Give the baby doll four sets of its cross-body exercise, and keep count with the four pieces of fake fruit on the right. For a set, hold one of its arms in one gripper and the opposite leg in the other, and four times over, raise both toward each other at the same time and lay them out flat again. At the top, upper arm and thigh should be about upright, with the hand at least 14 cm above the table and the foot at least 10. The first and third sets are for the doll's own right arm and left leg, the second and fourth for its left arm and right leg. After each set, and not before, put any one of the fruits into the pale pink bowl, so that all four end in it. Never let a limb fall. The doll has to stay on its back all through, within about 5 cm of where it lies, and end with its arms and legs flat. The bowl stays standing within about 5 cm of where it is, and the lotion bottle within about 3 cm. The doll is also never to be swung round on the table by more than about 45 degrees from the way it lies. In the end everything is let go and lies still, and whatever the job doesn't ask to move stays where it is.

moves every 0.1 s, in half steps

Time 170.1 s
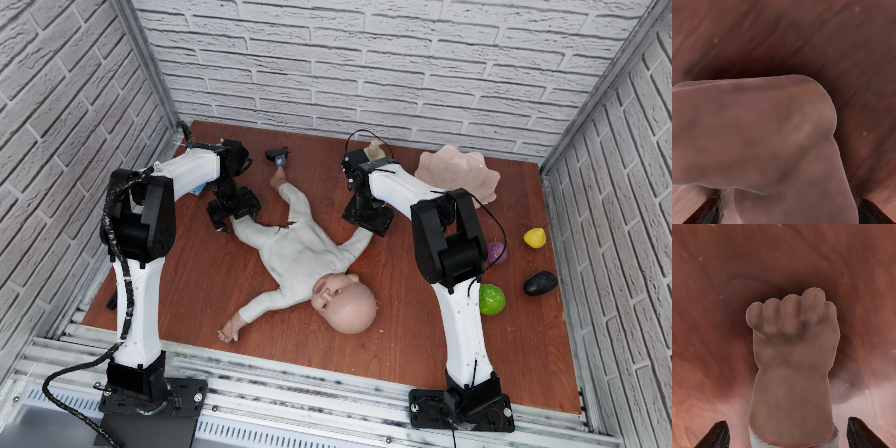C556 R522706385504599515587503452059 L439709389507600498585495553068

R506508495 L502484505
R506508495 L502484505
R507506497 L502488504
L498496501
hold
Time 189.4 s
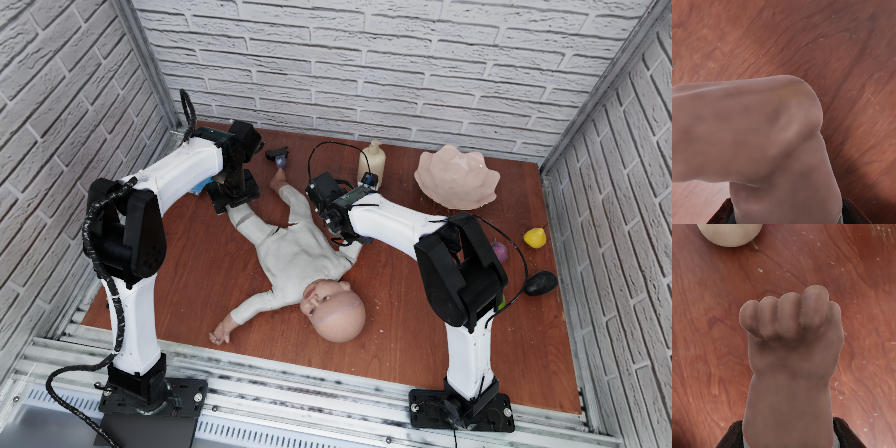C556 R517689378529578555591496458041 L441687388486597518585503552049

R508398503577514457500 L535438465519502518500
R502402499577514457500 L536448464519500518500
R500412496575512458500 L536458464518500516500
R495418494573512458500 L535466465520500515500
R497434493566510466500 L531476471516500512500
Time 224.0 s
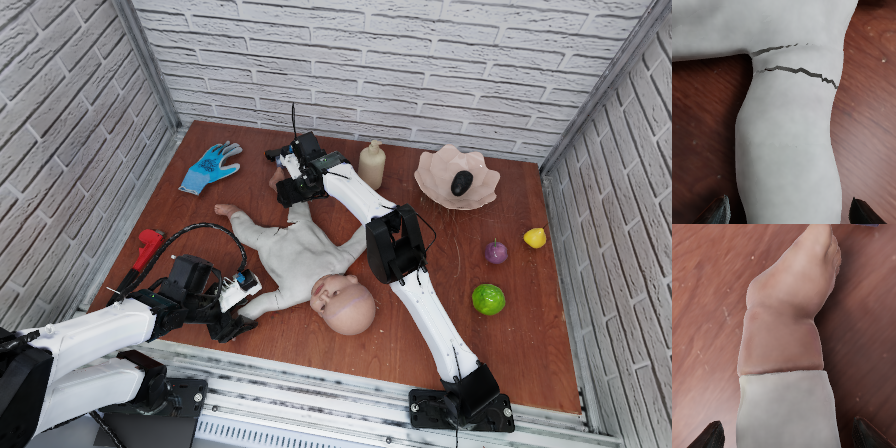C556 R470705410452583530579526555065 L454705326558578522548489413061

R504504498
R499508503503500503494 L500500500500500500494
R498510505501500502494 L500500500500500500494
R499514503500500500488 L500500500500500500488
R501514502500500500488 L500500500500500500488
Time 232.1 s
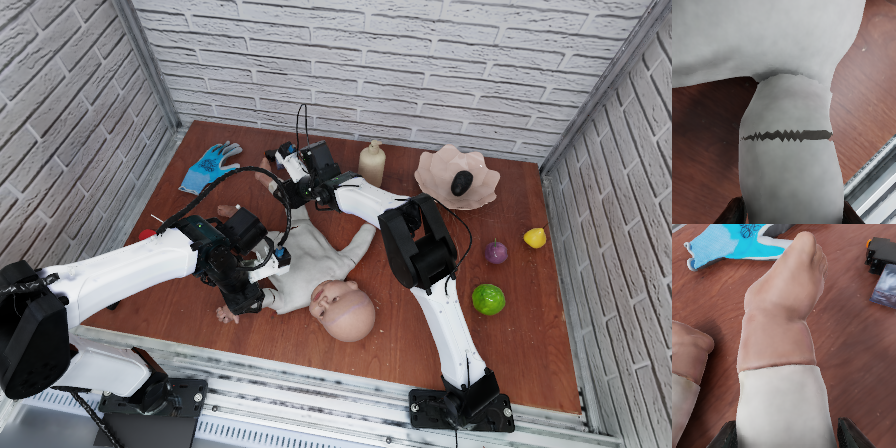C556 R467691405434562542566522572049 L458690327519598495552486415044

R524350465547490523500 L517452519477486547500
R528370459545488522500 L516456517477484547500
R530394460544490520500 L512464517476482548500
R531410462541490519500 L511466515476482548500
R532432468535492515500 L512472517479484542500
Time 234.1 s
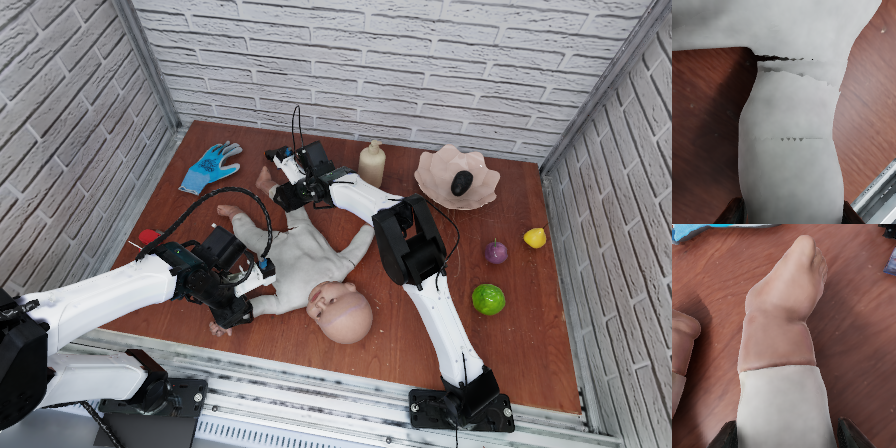C556 R466698405437569535567525570049 L453697324528596502554485417044

R528502533489524485500 L529500535533504457500
R528500533492524486500 L530492537531504462500
R528498533494524487500 L530490537531504462500
R527502532492522488500 L530490537530504460500
R524494533498520490500 L529486535528504465500
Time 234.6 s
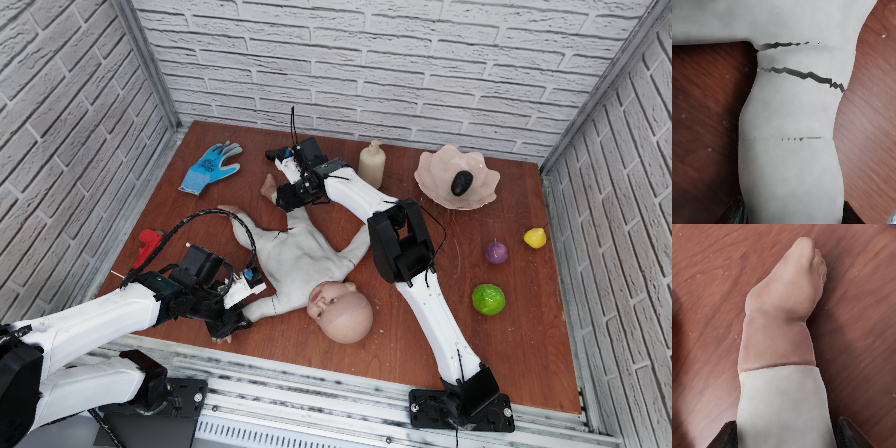C556 R467703405445579528573528563049 L452704324547587512550485415044

R524494533501520493500 L525484532525502473500
R524496535501520493500 L522486530521500478500
R524498535501520493500 L518490529520498480500
R524498535501522493500 L515492528519498483500
R524500535501522493500 L511494526518498486500
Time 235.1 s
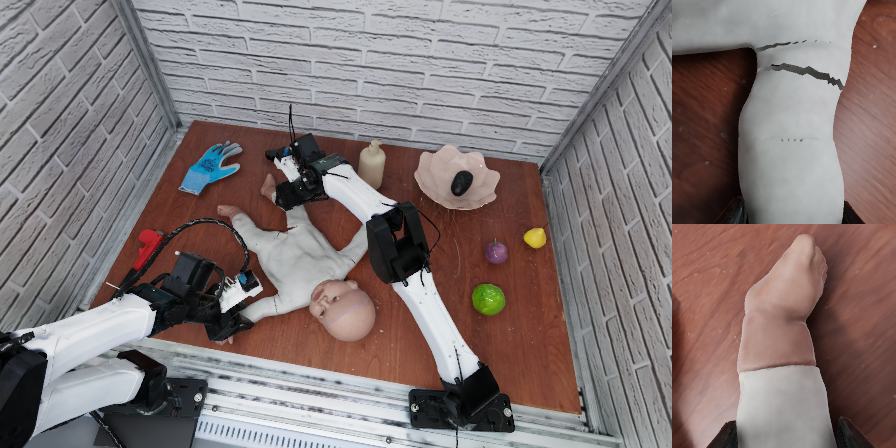C556 R467703406447581525573529562049 L453705324555582516547486413043

R524500535502522495500 L511490526513496490500
R524500533505522496500 L511488524512496492500
R526500534505522496500 L509488525510494493500
R524500533505520496500 L509486525508494494500
R524500533505522496500 L511486524508494494500
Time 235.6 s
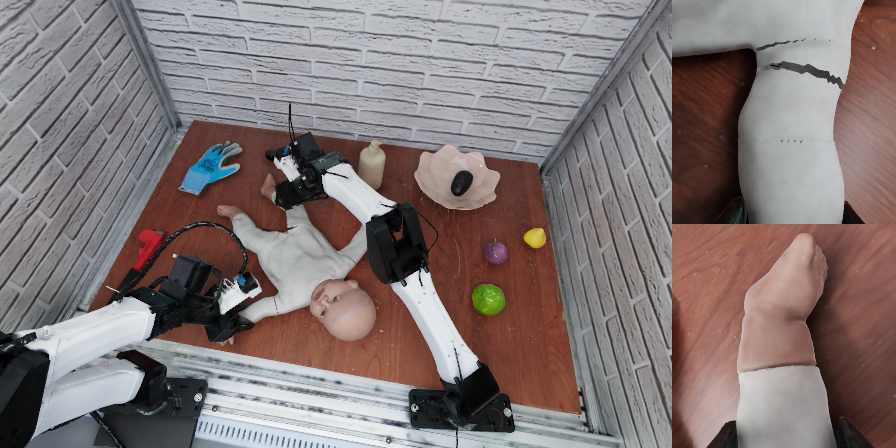C556 R467703406447581524573529562049 L453706324557580517546486412043

R526500534505522496500 L511486524508494494500
R526500534505522496500 L509486525508494494500
R526500534505522496500 L509486525508496494500
R520486539510520498500 L501490517504494500500
R514472546513518501500 L496492511501494506500
R507452550524514505500 L490484507495494518500
R501432552533510509500 L484474503487492530500
R500412548541508514500 L486460504481490541500
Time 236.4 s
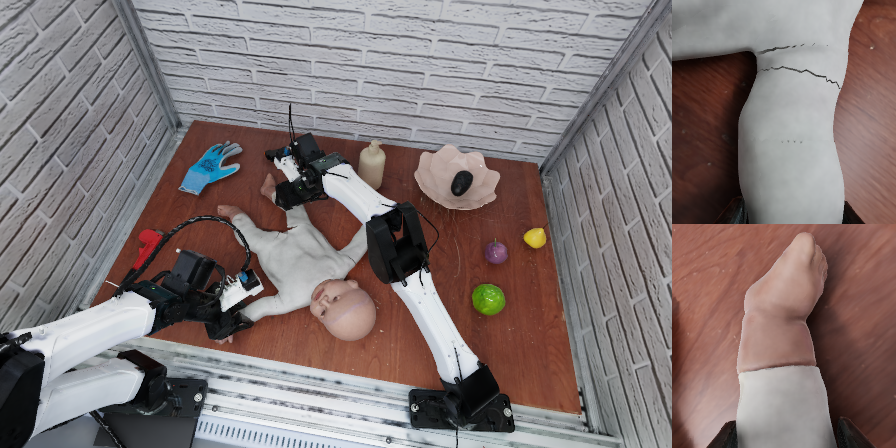C556 R467703406447581525573529562049 L453703324552584514547486413043

R498390545549504517500 L488452503477490547500
R498366536555502521500 L494448505476488550500
R499344527558498522500 L499444507476488550500
R499352527550498519500 L494462505483486536500
R506348513548496518500 L497462508483486536500
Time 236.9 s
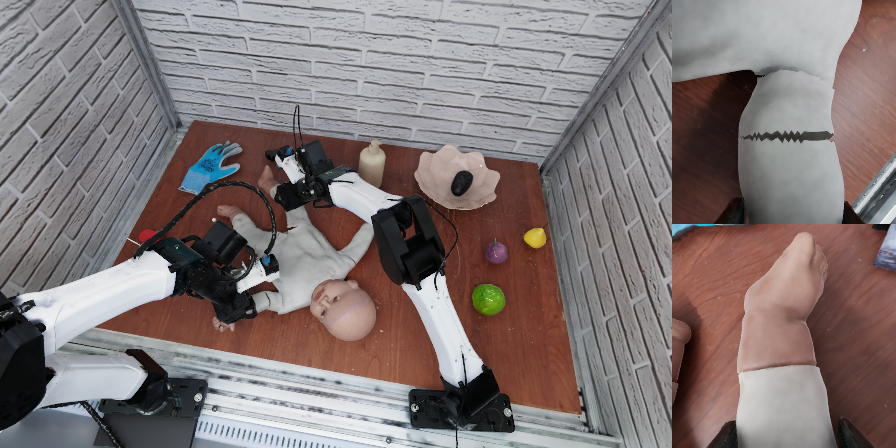C556 R467698406439570537569525567049 L456694326531595503549486414043

R511344495548494520500 L501460508480486539500
R514354496544496515500 L500464509483486536500
R516354486542494516500 L508460514483484536500
R518364477542492516500 L515458519482482539500
R525372467546490519500 L525454526478482545500
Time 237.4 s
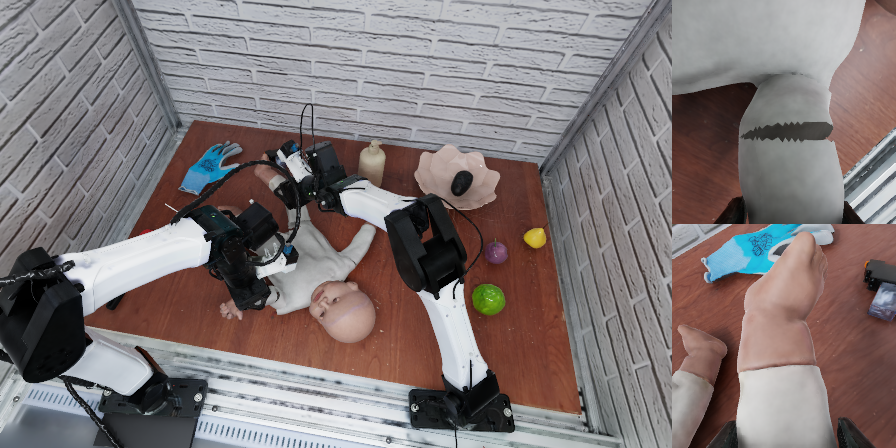C556 R468685402430555546564520574049 L461688329510599491551487415043

R529380461543490518500 L524458524478480545500
R525404472534492511500 L506470513485480535500
R524424476531494510500 L497476508485482535500
R525434478531496510500 L495476509486484533500
R528438474531496510500 L501476513486488533500
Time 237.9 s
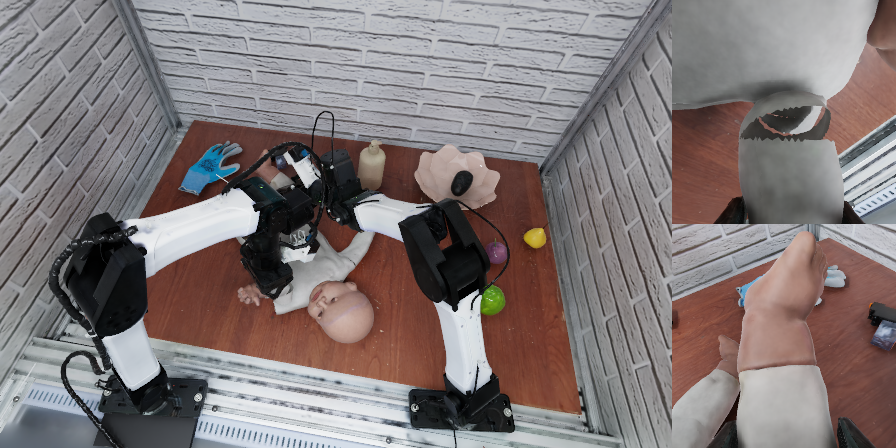C556 R471677396421539548557515581049 L467684332492597479557487419043

R525444482524498505500 L498480510493490523500
R521454488519500503500 L495482509496492520500
R521462493515502500500 L498484510498492514500
R522464490515504500500 L502484514498494514500
R522468490514504498500 L505486515499494513500
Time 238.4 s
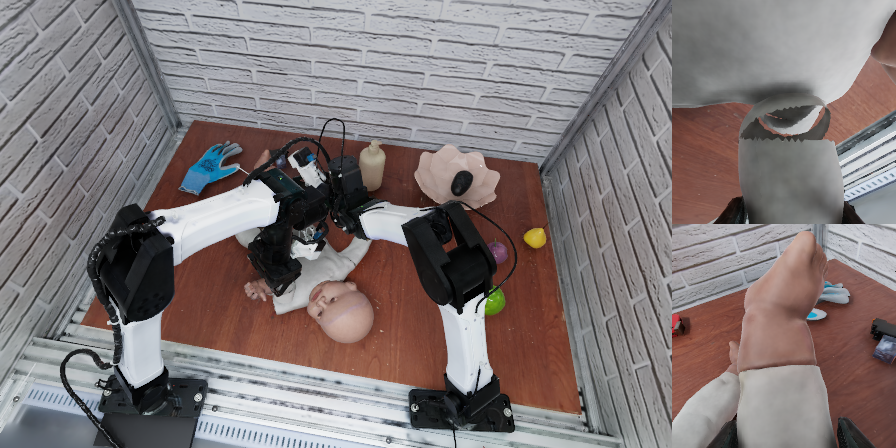C556 R472675394418532548554512583049 L468684333485595474560488421043

R524472489512504497500 L506486519501496513500
R523474492512504497500 L506486519502496510500
R521476493509504496500 L503486516503496507500
R520476495508506494500 L499486513505498506500
R520478495506506493500 L497486512506498504500
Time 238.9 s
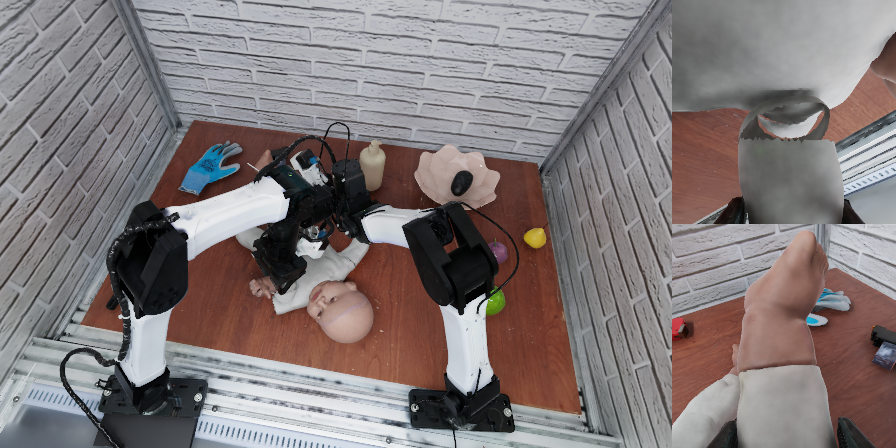C556 R472674393417529548553511584049 L470684334481594471562488422043

R521478497506506493500 L497486512506498504500
R519478498505506491500 L497486512506498504500
R517480499506506493500 L497486512506498504500
R513484505506506493500 L497486512506498504500
R510484507507506497500 L497488512506498504500
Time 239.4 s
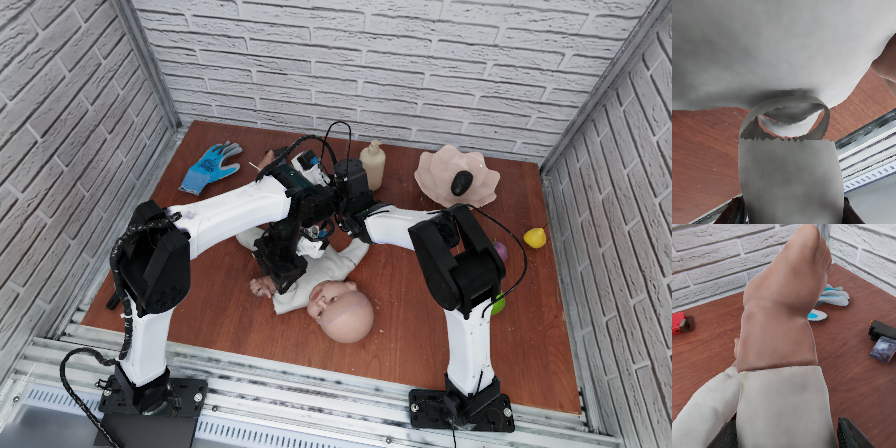C556 R474673391418531548553510584049 L470683334480593470562488422043

R504486509506504499500 L497490512507498501500
R502486510506504499500 L499490512507500501500
R501486508507502501500 L498492510507500501500
R501486508507502501500 L498492510507500501500
R498488505507500501500 L497494508
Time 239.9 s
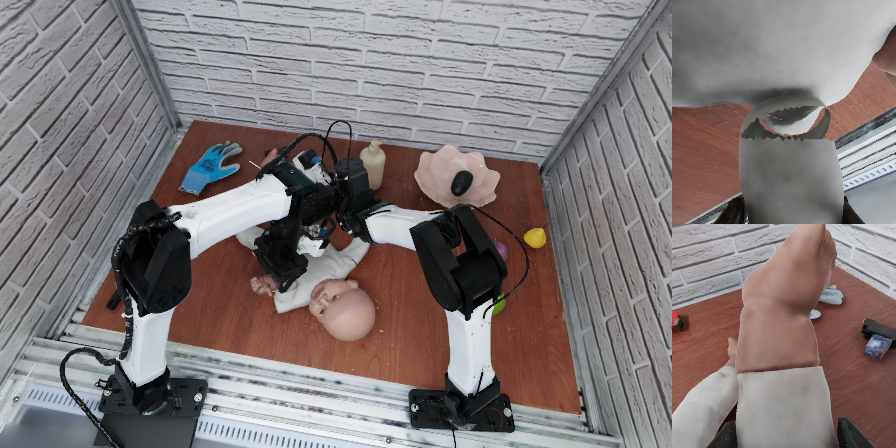C556 R475673392419532550555509583049 L470682334481593470562488423043

R497488503 L496496506
R496488502 L496496506
R496488502 L496498506
R496488502 L498496505
R496490500 L499498503
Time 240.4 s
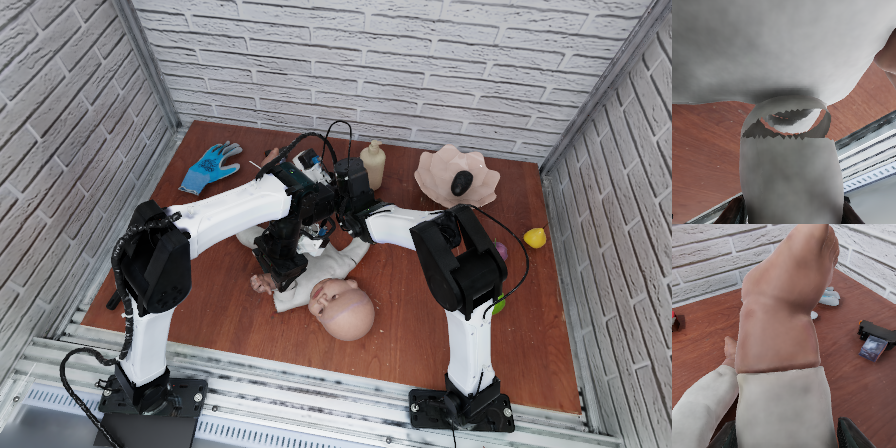C556 R475673392420532551555507583049 L470682335479594471562490422043

R496490500
R495490498
R496490500
R496490500
R496492502 L501496497
R496492502 L501496497
R496492502 L501496497
R496500506496502500500 L504502500503500492500
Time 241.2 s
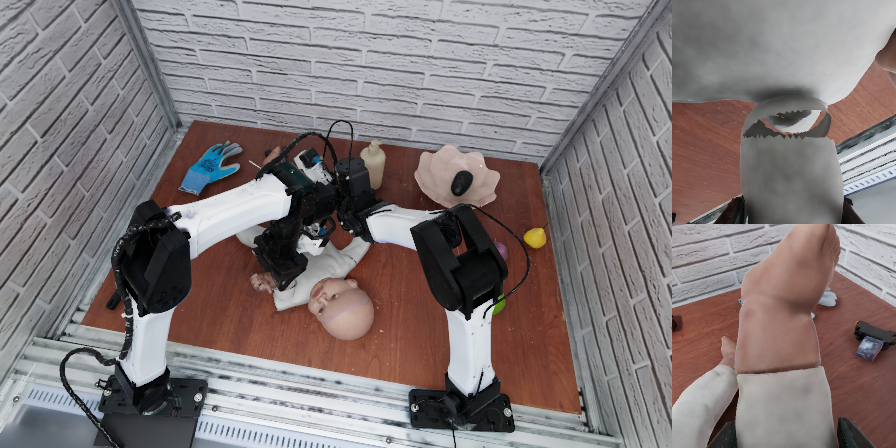C556 R476673393420532551556507583049 L470683336479594473562491422043

R496508511492506497500 L509508505507502486500
R493520523485512491500 L501514502514504476500
R490534531476518486500 L494518501519504469500
R485546540468520483500 L483524492520506462500
R482556543463522481500 L482526488521508460500
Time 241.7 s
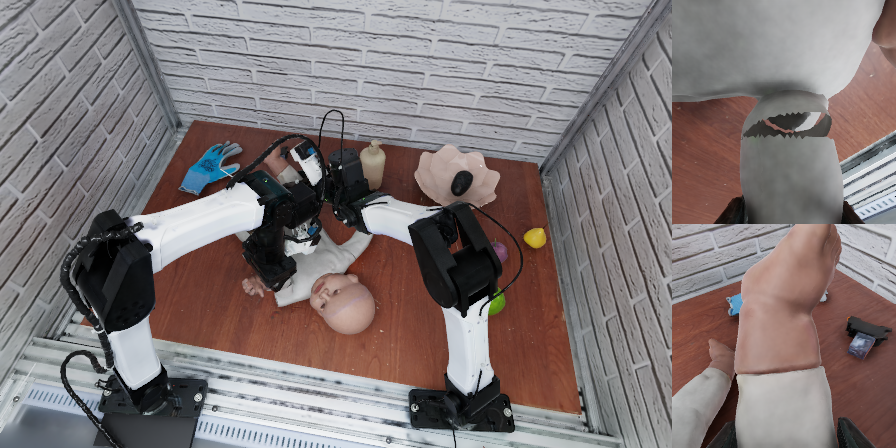C556 R474673398425538554561509579049 L466683335493599485561493421043

R486570543460524479500 L482532484522510455500
R492580545457526478500 L486534482521512453500
R499588542457526478500 L488540483523512453500
R505596541457524478500 L492544486523512454500
R513602534457524478500 L498550490523514454500
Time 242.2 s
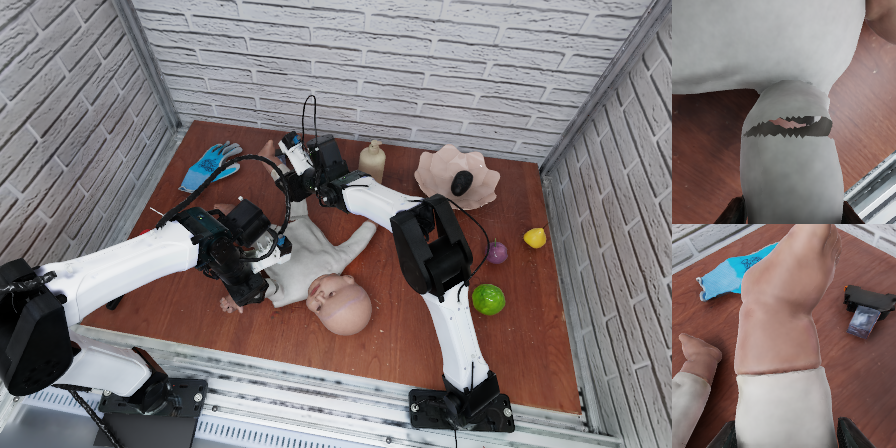C556 R469681406434555550568516572049 L459687331520598502558490419043

R516606526455522478500 L501552493522514455500
R519610513453522477500 L505556496522516457500
R523612507453520477500 L508560499524516456500
R528608499452520480500 L513560501526516455500
R532606492450518481500 L517558503527518457500
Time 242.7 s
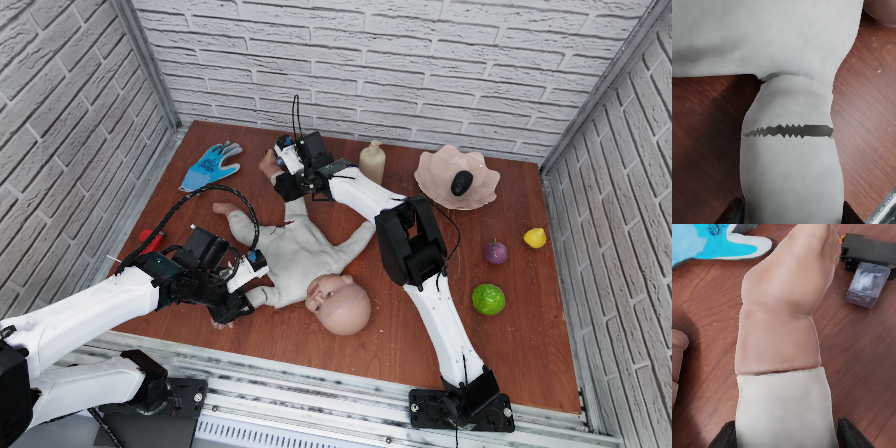C556 R467692410443570543573519565049 L453695328542590514557487419043

R529592491453516484500 L520554504527518462500
R527582492456516485500 L522546505528518464500
R521558502467514491500 L519532498522518475500
R515532513480514496500 L510524489514520487500
R512506517495512502500 L505506487502518504500
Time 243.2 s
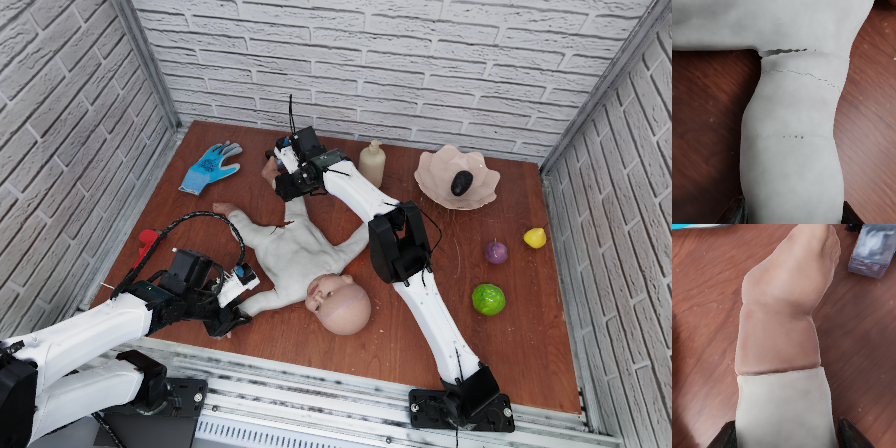C556 R467697410448578535576523561049 L451703326551583521555487418043

R509482520508510507500 L499498483493518518500
R507462516518508512500 L502482484483516530500
R508434512527506516500 L502476484476514539500
R507406506532504518500 L503480483470510546500
R507396497535500519500 L500484480466506550500
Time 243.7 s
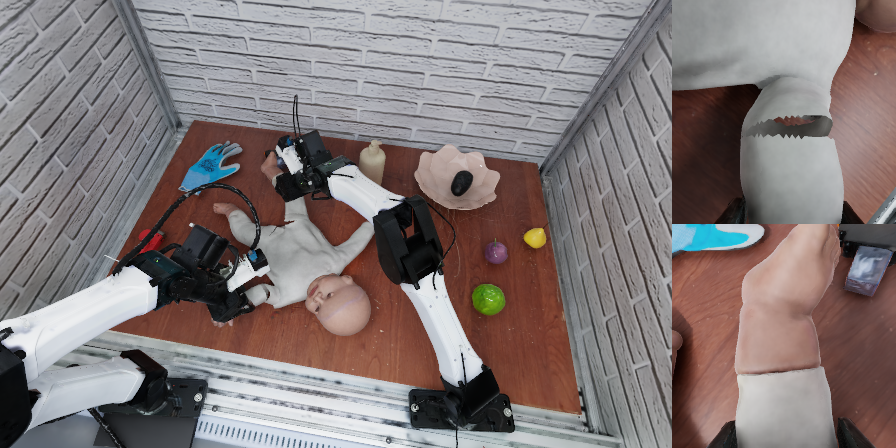C556 R468692410443570543574521564049 L455692329539591514554490416043

R509400485534498518500 L502488479462504552500
R510408478534494518500 L505484482462502552500
R511416471536492517500 L511484484461500550500
R513420466537490519500 L516484486460498548500
R513428461537486519500 L520486487459496547500
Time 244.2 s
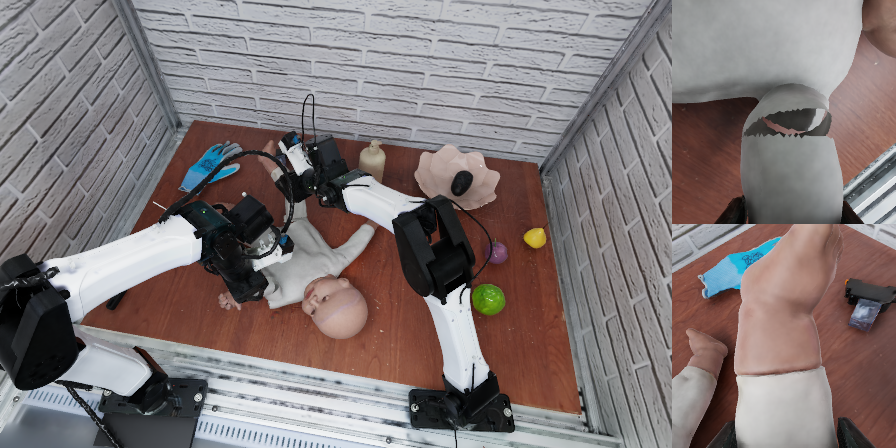C556 R470678402433554551568516571049 L459684332510599498556492418043

R514432459537484519500 L524488489459494547500
R514444459535482519500 L526492490461494546500
R516450458534480522500 L527496492462494543500
R516464467529482520500 L527502497468494536500
R514478472523484518500 L529508500472494530500
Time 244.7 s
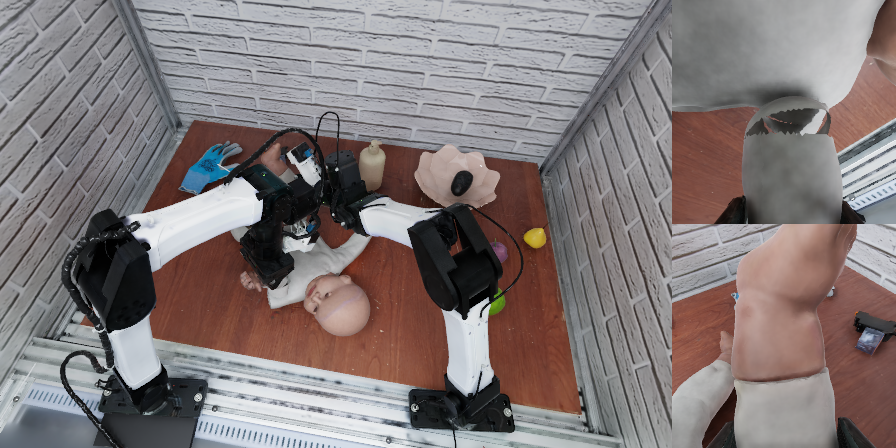C556 R474673394423537552559509580049 L467680336487597481561492421043

R510496489511492510500 L527520501481498517500
R508510499503498503500 L526530504491500504500
R502524514490508493500 L513538499503502488500
R499536527480514489500 L505542496511504475500
R494546540471520484500 L494546487518506466500
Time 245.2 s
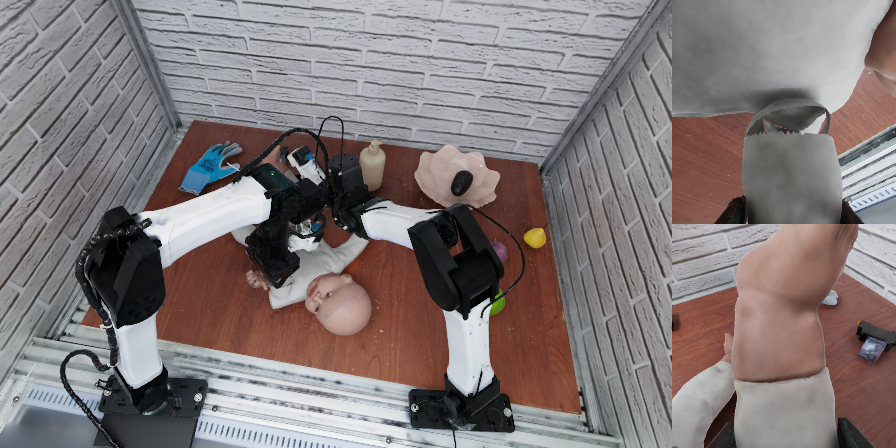C556 R473672394422536552557506582049 L467681336489598483561493421043

R495556553461526482500 L488544483517508460500
R498570554457528482500 L487548482518510457500
R501578550452530482500 L491552480517512455500
R503588545451528483500 L497556479516514453500
R505598540449528483500 L500560480516514451500
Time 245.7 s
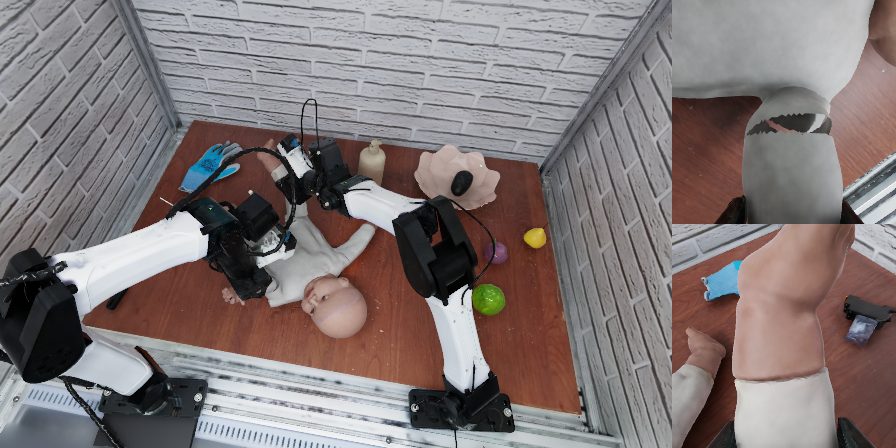C556 R469678403432551553565509575049 L459684333510600500559494420043

R511602534450526485500 L502566479516514451500
R514602531450526485500 L500570476516516451500
R519602522450524485500 L506574480518518452500
R524600515450524485500 L514570487517520455500
R526582508460522489500 L526558495515520465500
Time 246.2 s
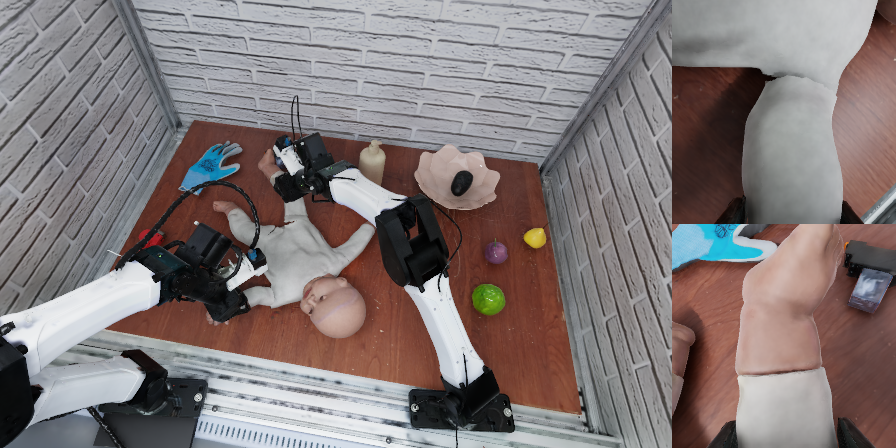C556 R467691409442568544572518567049 L451695328534593513559490420043

R529576502462520489500 L538548501517522464500
R530572498463518490500 L544536506521522460500
R529576496463516490500 L547528507522524457500
R528572494467516491500 L548514509521524460500
R526566495470514492500 L547508507519524465500
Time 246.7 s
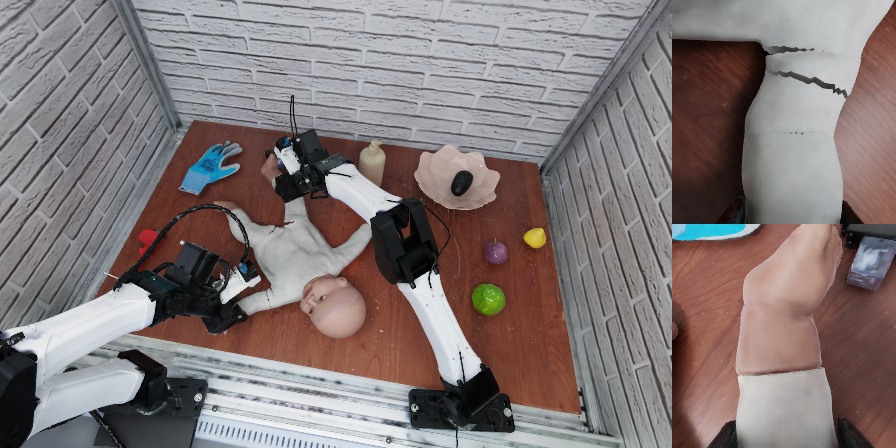C556 R467695410446575539575521563049 L449702327542589519558489419043

R524562496471514493500 L546506506518522466500
R524560496473514493500 L545510504517522468500
R523558496473514494500 L543512503517522468500
R520556495475512494500 L539516500516522471500
R519554494476512495500 L537512499513520475500
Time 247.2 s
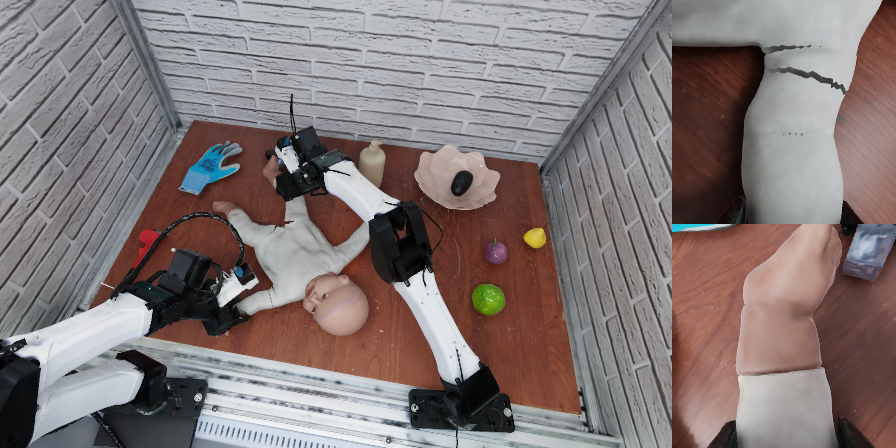C556 R468697411449578536576522561049 L450704327550584523555490417043

R520554491479512496500 L535510495508518479500
R519552489480512496500 L533508496505516482500
R519552489480510496500 L533506496505516482500
R519552489480512496500 L533506496505516482500
R519552489480512496500 L533506496505516482500
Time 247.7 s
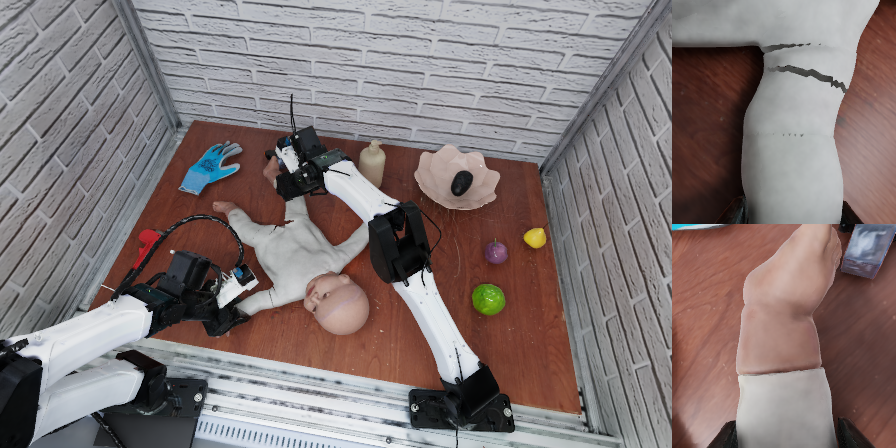C556 R468698411449578536577523560049 L450704327550583523555490417042

R517548490481510497500 L533506496505516482500
R515542489483506497500 L532506494505516482500
R512528488486504498500 L532506494505516482500
R509512490490500498500 L532506494505516482500
R505500491 L532506494504516485500
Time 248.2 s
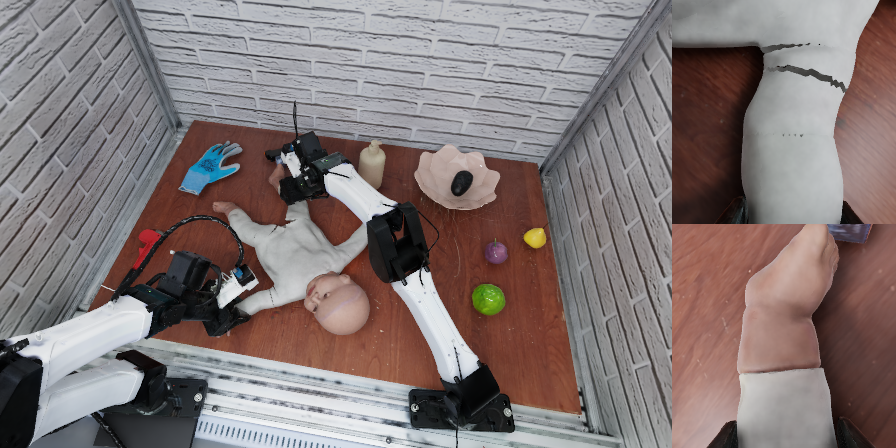C556 R470704411452581533580525554049 L451704328551583524555490417042

R500500491 L532506494504516485500
R498500490 L530506493502516486500
R493500490 L529504491502514486500
R491498489 L527504492502514486500
R491498491 L527504492502514486500
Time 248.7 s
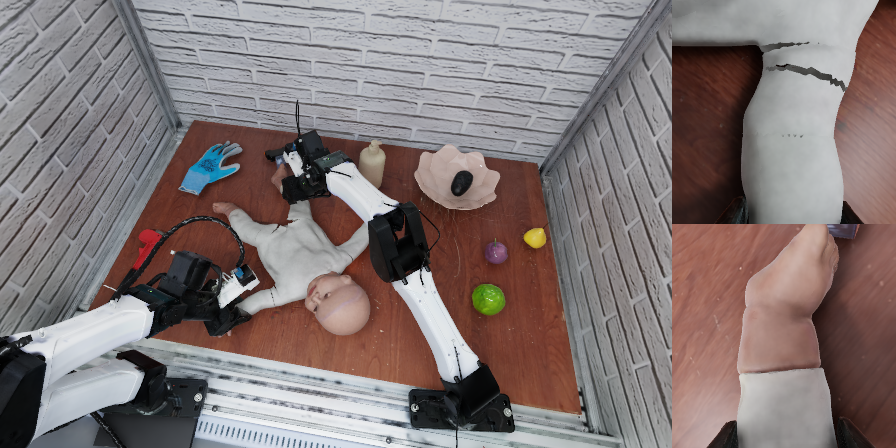C556 R472704412453582533581526553049 L451705328552582524554491416042

R494498492 L527502492502514486500
R497498493 L526502490502514486500
R498500495 L526502490502514486500
R498500495 L526502490502514486500
R498500495 L526502490501514487500
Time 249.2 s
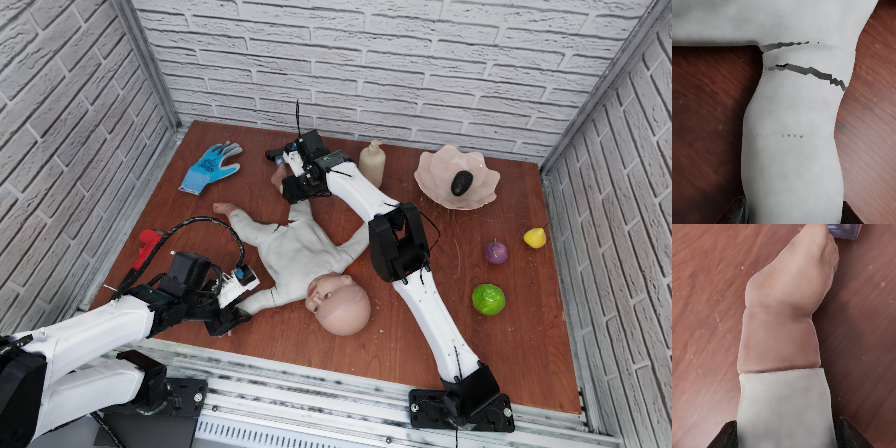C556 R472703411452582532580526554049 L451705328552582524554491416042

R498500495 L526502490501514487500
R498500495 L526502490501514487500
R498500495 L526502490501514487500
R498500496 L526502490501512487500
R498500496500500500520 L526502490501512487517
R498500496500500500520 L526502490501512487517
R497500499500502500512 L522504490501512488511
R500492511506504499500 L507510490498506496500
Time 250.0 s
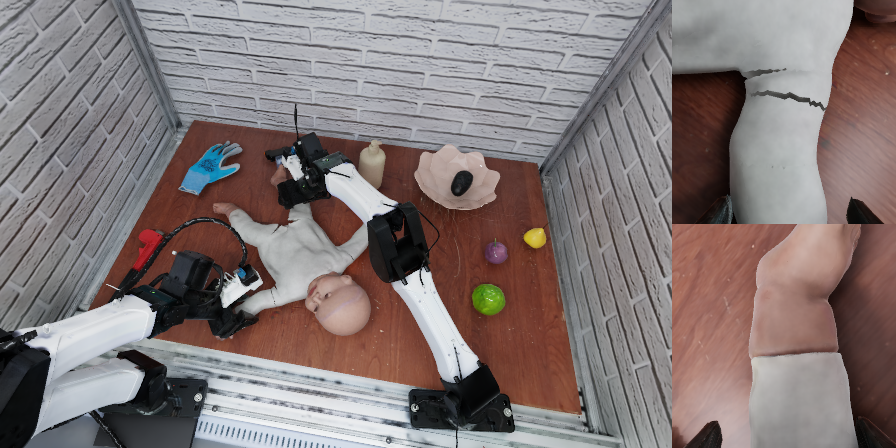C556 R471705408451583527579528555067 L455704328558578523549489413059

R504488518509506500500 L500510491
R505488520509506500500 L499508492
R514462511509506500511 L491498480496502502510
R521436502509504500511 L481486467496502502510
R527412497507504501505 L475470468496500502505
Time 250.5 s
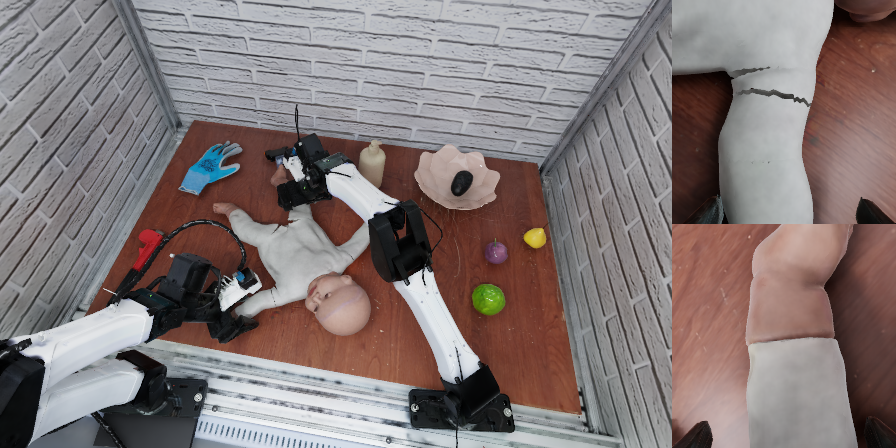C556 R472703407452583528579527554078 L455702326560576522546489412068

R524394500510502502500 L472460477
R533398501507508501500 L468460483492496506500
R544416496503514497500 L470454492493496508500
R564444491499520492500 L470448496493490508500
R579462491498526490500 L470448496491486509500
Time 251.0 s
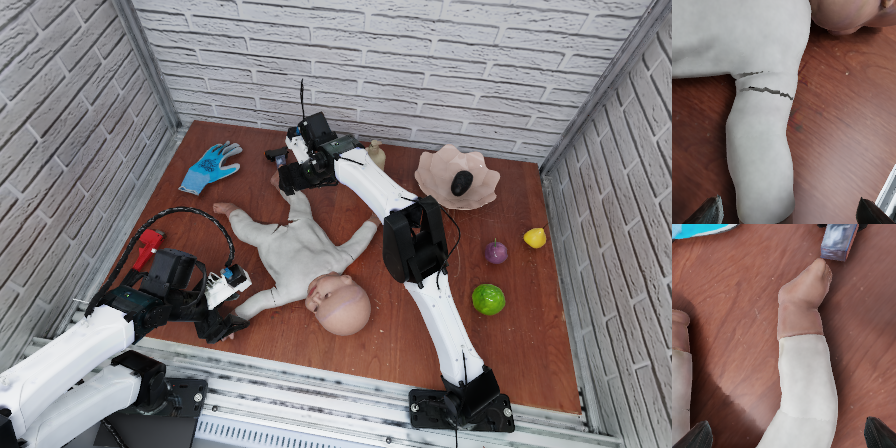C556 R476685405452581534581526552078 L451693324561576522547488412068

R592480485498528490500 L468452506484476509500
R594486484500530491500 L468456517483470510500
R592486490504530494500 L468464532479464512500
R587482494509530496500 L469472543480460513500
R584482497510530498500 L468480551480458513500
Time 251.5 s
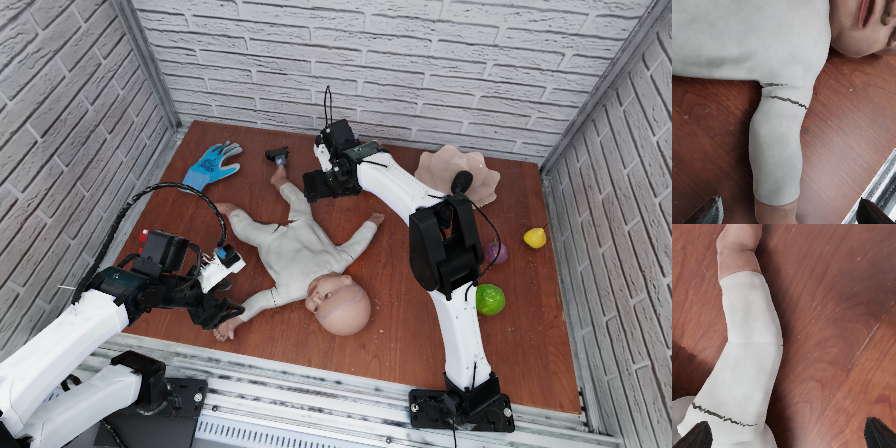C556 R494684398463586537590522538078 L449685328557579522557481420068

R586484497510530498500 L467484554482456514500
R584486497511530495500 L468486556484456514500
R586490497511530495500 L469486558484454514500
R585492495509530496500 L469490558484454514500
R587492494509528496500 L467490559485454515500
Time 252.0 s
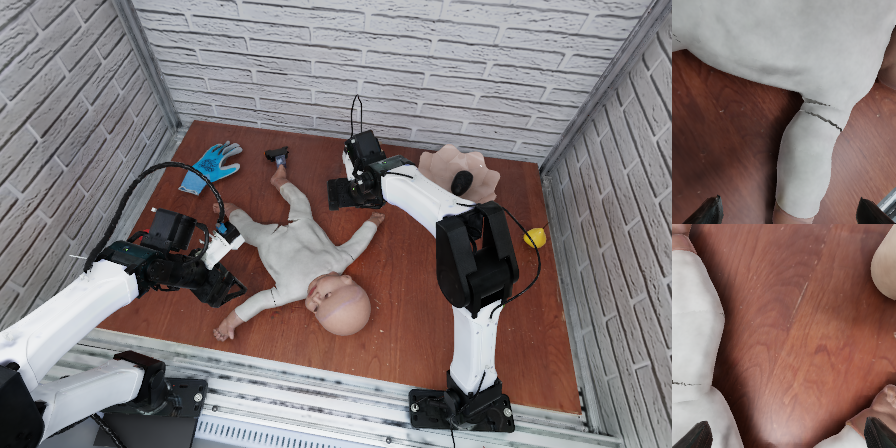C556 R509684392472586543595519524078 L448684337549584522572475436068

R590492495508530494500 L467492559487454515500
R589492493508530494500 L467492559487454515500
R588494491508530494500 L467492559487454515505
R589496489508528494500 L465492559487454515505
R591496488507528492500 L464490558487454515500
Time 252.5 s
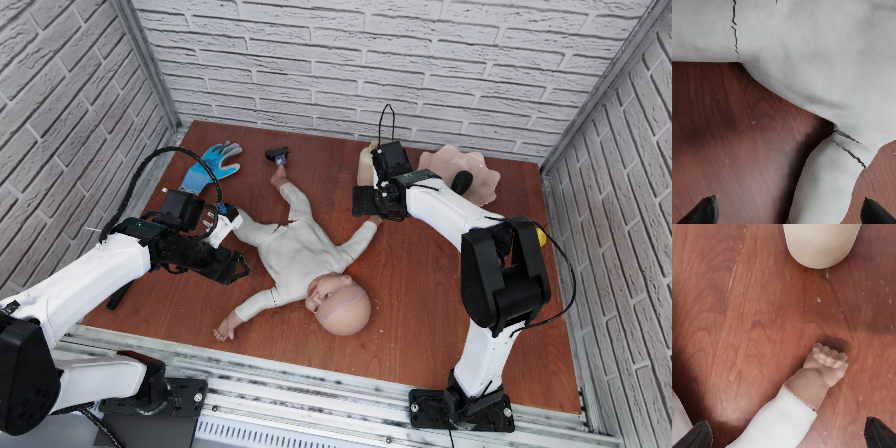C556 R525684387482586548598515509078 L447684346542588523584472454073

R589496489507528492500 L464492556485454515500
R589496489507530492500 L465492553485454515500
R590498486506530493500 L462494552485454515500
R591500483505530491500 L461494550485454515500
R591500483505530491500 L461494550483454516500
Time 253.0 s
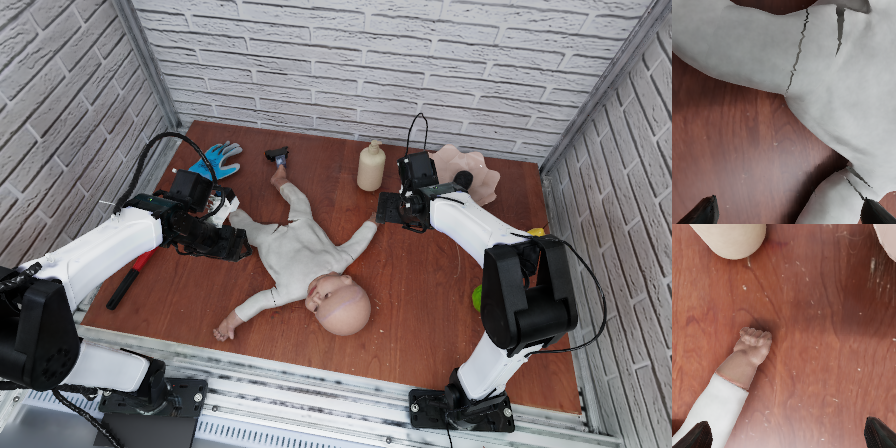C556 R541684382494586551599512493078 L446684356534591522592471475073

R591500483505528491500 L461494550483454516500
R591500483505528491500 L460494548483454516500
R590500482505528491500 L459496547483454516505
R590502482505528491500 L459496545481454517505
R590502480505528491500 L461496544481456517500
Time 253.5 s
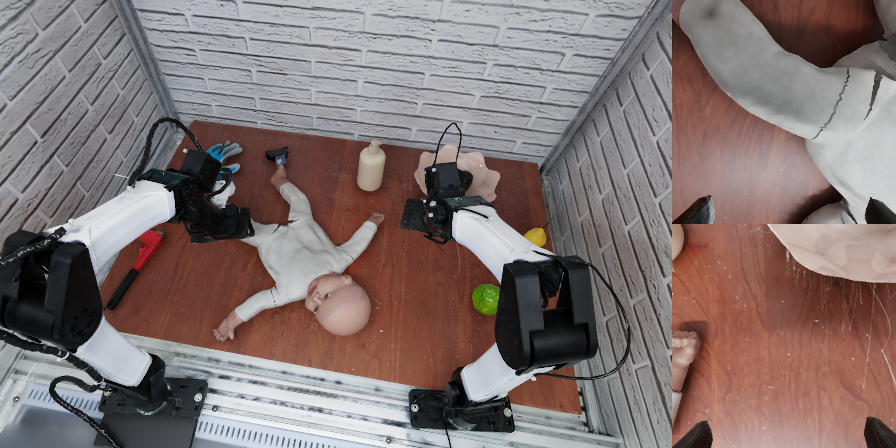C556 R557685377505585552597508477078 L445684366528594519596473497078

R591502479505528491500 L458496543482456519500
R591500479502528490500 L457496541480456520500
R591500479502528490500 L456496539480454520500
R591502479502528490500 L455498537480454518500
R590504475502528490500 L454498534480456518500
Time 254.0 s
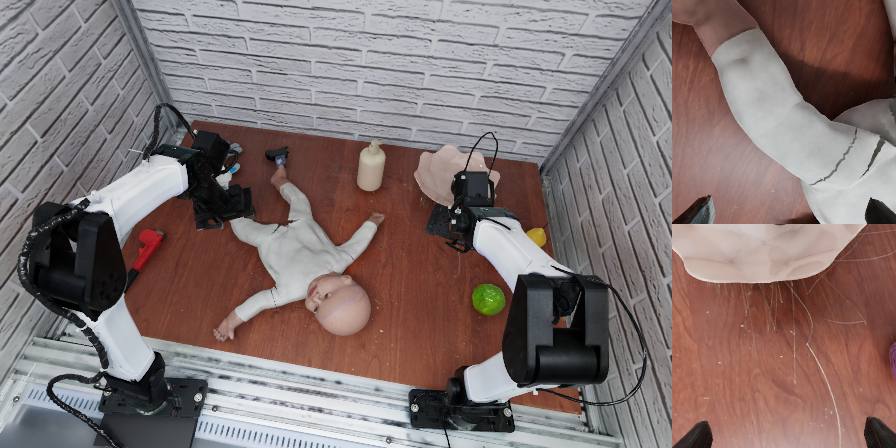C556 R573685372516585551592506462078 L444684375522597514595476519078

R590504475502528490500 L455498536478456519500
R590502475502526490500 L455496537479456521500
R586502477502524490500 L457496532479458521500
R576502479502522490500 L456498524479462521500
R563502483501518488500 L456498513480466520500
